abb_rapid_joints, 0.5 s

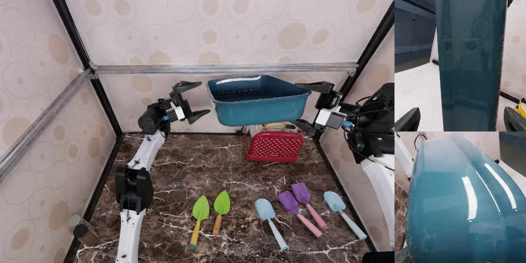R joints 0 91 103 2 -76 -53, 380 -175 519, 33 94 6, 36 -19 91, 83. L joints -8 139 135 81 69 -3, 472 75 465, -5 -93 35, -32 -32 -89, 87. Camera -50 65 847, 70 4 -72, 3 -100 -2
T_ROB_R: MoveAbsJ [0.3,90.9,102.7,2.1,-75.6,-53.3], vmax, fine, tool0;
T_ROB_R: g_MoveTo 82.6;
T_ROB_L: MoveAbsJ [-7.7,138.8,135.1,80.5,68.8,-3.0], vmax, fine, tool0;
T_ROB_L: g_MoveTo 87.2;

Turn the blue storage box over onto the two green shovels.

T_ROB_R: MoveAbsJ [0.3,90.9,102.7,2.1,-75.7,-53.3], vmax, fine, tool0;
T_ROB_R: g_MoveTo 49.7;
T_ROB_L: MoveAbsJ [-7.8,138.1,134.4,80.9,68.4,-2.5], vmax, fine, tool0;
T_ROB_L: g_MoveTo 88.1;
